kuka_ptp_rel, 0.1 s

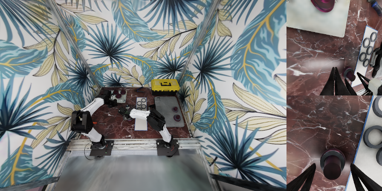R joints 61 120 89 -43 17 45, 260 75 44, 36 9 -93, 24 -97 0, 82. L joints -5 95 70 -44 17 -21, 367 220 105, 28 -32 -90, 14 -92 37, 0. Camera -110 -56 888, 62 -2 -79, -2 -100 2

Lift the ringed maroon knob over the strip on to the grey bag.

R: PTP_REL {A1 0.02, A2 0.12, A3 0.29, A4 -0.32, A5 -0.36, A6 -0.21}
R: GRIP(64.5)
L: PTP_REL {A1 -0.11, A2 2.44, A3 3.09, A4 -0.48, A5 -1.58, A6 0.85}
